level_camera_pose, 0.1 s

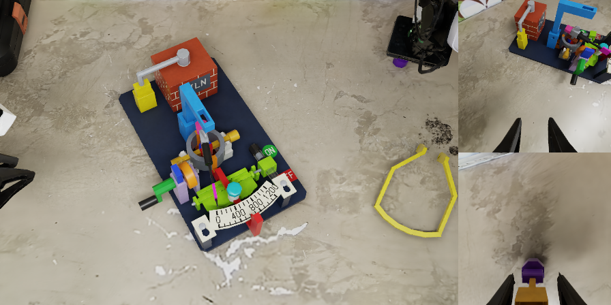R 352 666 564, 15 86 48, 95 0 -30, 47. L -256 525 243, 47 68 57, 78 -1 -63, 28. Camera 709, 2 89 46, 100 -2 0
R588666391515586548595500470047 L436631311547568557578499437028

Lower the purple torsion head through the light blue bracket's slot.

R588670392514587547596501470048 L436631311546568557578499437029
